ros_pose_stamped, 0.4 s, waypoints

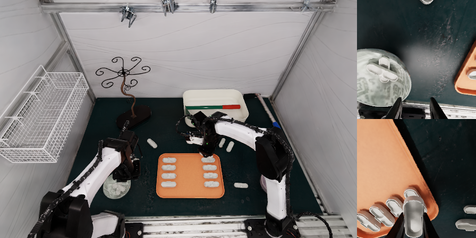R 315 -78 66, 0 0 -100, 87 -50 0, 23. L 187 262 100, 1 0 -100, 14 -99 0, 37. Camera -142 77 865, 65 -3 -76, -3 -100 1
right_pose: {position: {x: 0.3153, y: -0.0778, z: 0.0660}, orientation: {x: -0.866, y: -0.500, z: 0.000, w: 0.000}}
right_gripper: {position: 0.0231}
left_pose: {position: {x: 0.1871, y: 0.2621, z: 0.0997}, orientation: {x: 0.998, y: 0.070, z: 0.004, w: 0.002}}
left_gripper: {position: 0.0374}

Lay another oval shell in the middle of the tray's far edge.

right_pose: {position: {x: 0.3115, y: -0.0168, z: 0.0704}, orientation: {x: -0.789, y: -0.615, z: 0.005, w: -0.002}}
right_gripper: {position: 0.0174}
left_pose: {position: {x: 0.1777, y: 0.3116, z: 0.1097}, orientation: {x: 0.947, y: 0.322, z: 0.000, w: 0.001}}
left_gripper: {position: 0.0389}
